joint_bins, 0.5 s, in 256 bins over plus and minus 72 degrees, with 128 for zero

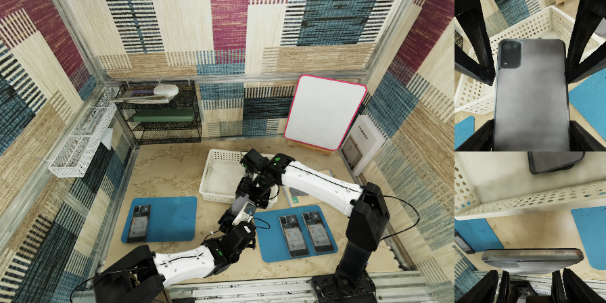R joints 39 103 90 -59 -13 70, 292 -19 157, 6 35 -93, -47 -82 -34, 73. L joints -64 86 35 16 -39 0, 254 15 125, 83 -30 -46, -49 -80 -35, 76. Camera -72 88 879, 65 -7 -76, -14 -99 -2

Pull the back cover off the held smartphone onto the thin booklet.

128 128 128 128 128 128 201 128 128 128 128 128 128 165
